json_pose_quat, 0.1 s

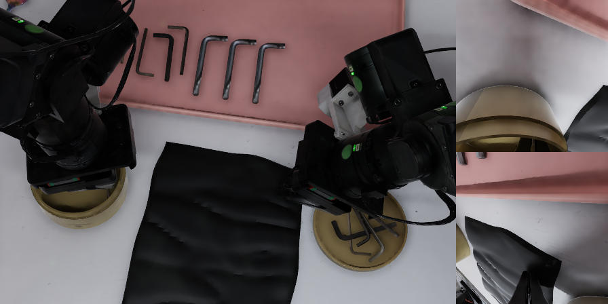R 293 -85 18, 11 57 -81, -15 -80 -58, 0. L 305 113 17, 2 -15 -99, 16 -98 15, 2. Camera 3 1 701, 44 -3 -90, -1 -100 3
{"right": {"position": [0.293, -0.085, 0.018], "rotation": [0.305, -0.948, 0.090, -0.028], "gripper": 0.000}, "left": {"position": [0.305, 0.113, 0.017], "rotation": [0.076, 0.994, 0.081, 0.004], "gripper": 0.002}}

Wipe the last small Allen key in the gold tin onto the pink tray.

{"right": {"position": [0.289, -0.088, 0.012], "rotation": [0.295, -0.951, 0.092, -0.021]}, "left": {"position": [0.301, 0.121, 0.024], "rotation": [0.067, 0.994, 0.081, -0.002], "gripper": 0.000}}
